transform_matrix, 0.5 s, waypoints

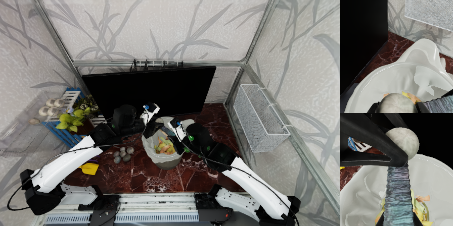R 214 -77 336, 60 64 -48, 73 -69 0, 23. L 269 -18 368, 50 -76 -41, -82 -56 3, 39. Camera -122 -65 894, 65 -1 -76, -1 -100 0
right matrix: 0.329 0.725 0.605 0.214 0.344 -0.688 0.639 -0.077 0.880 -0.002 -0.476 0.336; gripper: 0.023
left matrix: 0.255 -0.825 0.505 0.269 -0.324 -0.565 -0.759 -0.018 0.911 0.030 -0.411 0.368; gripper: 0.039

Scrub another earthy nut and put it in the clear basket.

right matrix: 0.329 0.727 0.602 0.212 0.342 -0.687 0.642 -0.079 0.880 -0.005 -0.475 0.335; gripper: 0.000
left matrix: 0.322 -0.813 0.485 0.224 -0.343 -0.578 -0.741 -0.061 0.883 0.072 -0.464 0.355; gripper: 0.000
